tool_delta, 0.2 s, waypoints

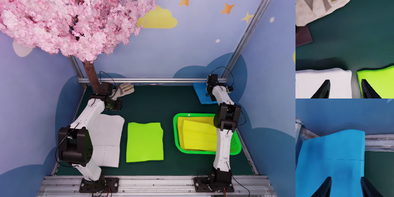R 534 803 691, 59 74 32, 9 33 -94, 51. L -192 723 531, 16 87 47, 98 -11 -14, 52. Camera 879, 1 77 64, 100 -1 0

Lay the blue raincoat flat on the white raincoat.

R498501501499499500501 L500500500500500500500
